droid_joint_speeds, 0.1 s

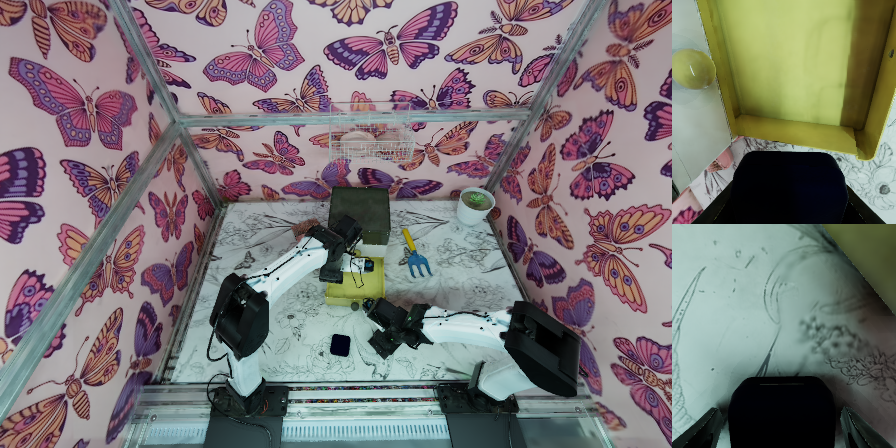R joints 57 88 40 -28 5 15, 160 -77 14, 18 16 -97, 66 -75 0, 82. L joints -38 106 90 -60 -10 61, 335 74 139, 30 -1 -95, -94 15 -30, 59. Camera -105 61 898, 63 0 -78, -1 -100 -2

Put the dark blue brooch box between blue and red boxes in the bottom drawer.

[0.02, 0.03, -0.01, 0.00, 0.02, 0.02, 0.55, -0.26, 0.37, 0.41, -0.07, -0.02, -0.22, 0.82]
